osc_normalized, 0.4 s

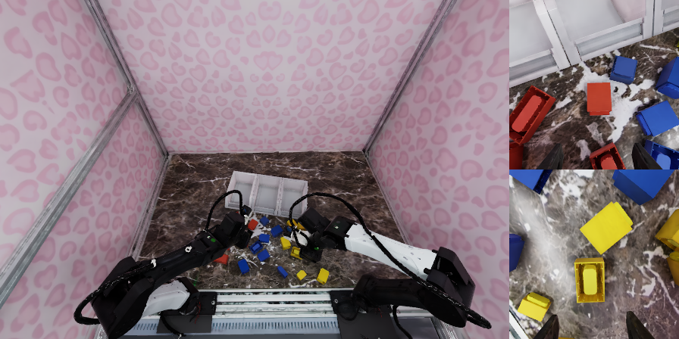R 162 -123 71, 10 23 -97, 91 -40 0, 56. L 246 109 72, 57 -35 -74, -53 -85 0, 56. Camera -116 58 889, 64 1 -77, -1 -100 -1

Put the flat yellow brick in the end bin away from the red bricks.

[0.018, 0.045, -0.147, 0.018, -0.007, 0.010, -0.22, 0.043, -0.049, -0.074, 0.000, 0.001, 0.019, -0.22]
